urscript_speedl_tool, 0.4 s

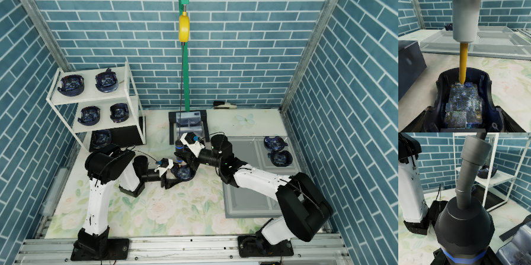R -71 671 444, -91 20 37, 37 -3 93, 32. L -82 866 451, 97 17 19, 19 1 -98, 76. Camera 896, 1 78 62, 100 -1 0

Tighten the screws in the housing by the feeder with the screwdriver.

speedl(in_tool([-0.028, -0.004, 0.005, 0.00, 0.00, 0.00]), a=5) # right
rq_move(200) # right
speedl(in_tool([0.000, -0.002, -0.001, 0.00, 0.00, 0.00]), a=5) # left
rq_move(77) # left
